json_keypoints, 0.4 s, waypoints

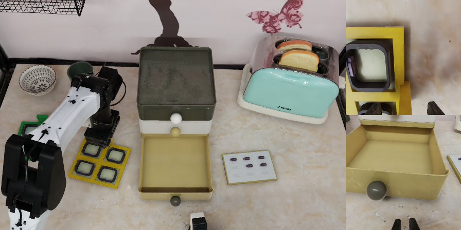R 207 -65 56, 94 11 -31, 12 -99 2, 11. L 448 186 36, 0 5 -100, 97 -25 -2, 44. Camera 5 0 867, 54 -1 -84, 1 -100 2
{"right": {"points": [93.6, -78.4, 93.7, 204.9, -50.0, 55.8, 208.6, -80.4, 56.4]}, "left": {"points": [448.0, 180.0, 155.9, 478.5, 178.6, 35.6, 416.8, 194.2, 36.6]}}

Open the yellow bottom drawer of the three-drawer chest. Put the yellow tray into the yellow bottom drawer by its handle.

{"right": {"points": [91.8, -84.5, 88.3, 202.9, -57.5, 48.9, 206.3, -86.9, 49.6]}, "left": {"points": [448.0, 180.0, 155.9, 478.2, 178.6, 35.6, 417.1, 194.1, 36.6]}}
